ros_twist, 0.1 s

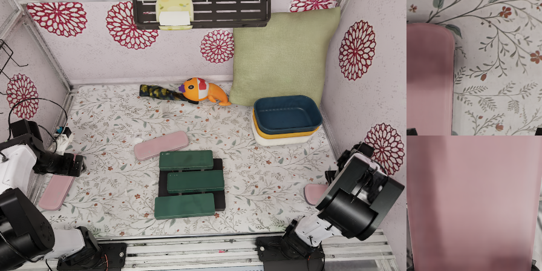R 161 -503 21, -2 -21 -98, -99 11 -1, 76. L 261 401 108, 32 -4 -95, -13 -99 0, 92. Camera -139 -30 838, 57 -2 -82, -4 -100 0

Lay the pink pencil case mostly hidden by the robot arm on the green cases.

right_twist: {linear: {x: -0.002, y: 0.002, z: 0.045}, angular: {x: 0.00, y: 0.00, z: 0.00}}
right_gripper: {position: 0.034}
left_twist: {linear: {x: -0.006, y: 0.135, z: -0.016}, angular: {x: -0.08, y: 0.07, z: 0.03}}
left_gripper: {position: 0.093}
